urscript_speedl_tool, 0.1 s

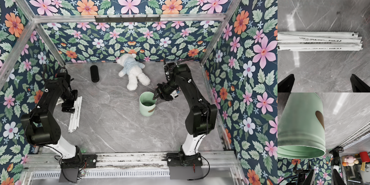R 90 741 373, -55 80 -24, 33 -5 -94, 30. L -415 829 387, -6 100 0, -6 0 100, 96. Camera 941, -1 87 50, 100 1 0

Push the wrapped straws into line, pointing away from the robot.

speedl(in_tool([0.000, 0.000, 0.000, 0.00, 0.00, 0.00]), a=5) # right
rq_move(175) # right
speedl(in_tool([0.127, -0.014, 0.060, 0.01, -0.09, 0.00]), a=5) # left
rq_move(0) # left
